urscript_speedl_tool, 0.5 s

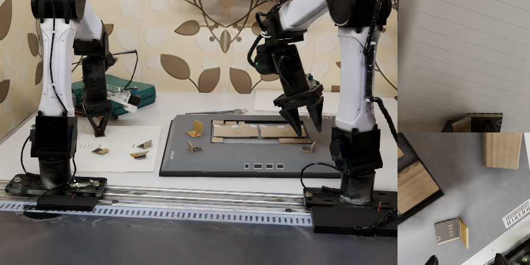R 251 446 1158, 33 93 -18, 81 -38 -45, 43. L -267 518 1343, 0 100 2, 30 1 -95, 24. Camera 534, 0 37 93, 100 0 0

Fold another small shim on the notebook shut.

speedl(in_tool([0.000, 0.000, 0.000, 0.00, 0.00, 0.00]), a=5) # right
rq_move(137) # right
speedl(in_tool([-0.003, 0.003, -0.007, 0.59, 0.00, -0.01]), a=5) # left
rq_move(205) # left
